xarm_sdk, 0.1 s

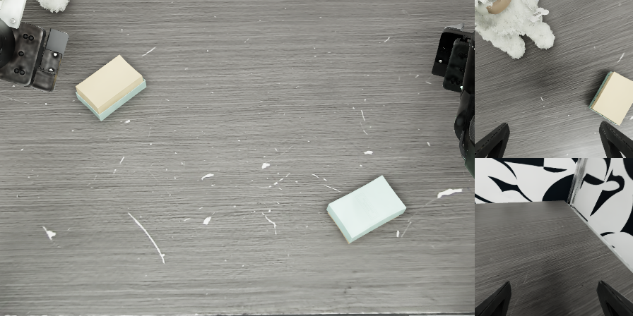R 381 -329 96, 86 -38 -33, -36 -92 14, 91. L 346 268 119, 59 2 -81, -22 -96 -19, 91. Camera -122 14 733, 46 -2 -89, 0 -100 2
right.set_servo_cartesian([380.8, -329.0, 95.7, 156.9, -69.1, 0.6])
right.set_gripper_position(850)
left.set_servo_cartesian([346.4, 268.4, 118.5, -167.1, -33.8, -20.3])
left.set_gripper_position(850)

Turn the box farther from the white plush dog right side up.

left.set_servo_cartesian([336.5, 238.8, 112.6, -169.9, -21.9, -27.5])
